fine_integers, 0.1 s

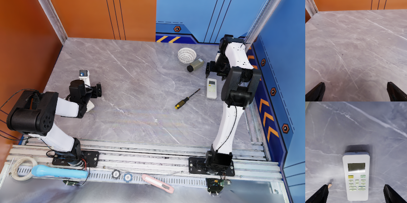R 460 -356 75, 6 -2 -100, -15 -99 1, 81. L 375 314 62, 89 9 -44, 7 -100 -6, 92. Camera -162 -40 842, 50 2 -86, 6 -100 1
45989,-35576,7524,31139,-2269,981,8059,37524,31393,6171,-25944,-461,-16054,9220

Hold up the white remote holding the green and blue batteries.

44496,-35350,7586,31269,-2130,-97,8064,37524,31397,6173,-25942,-463,-16053,9220
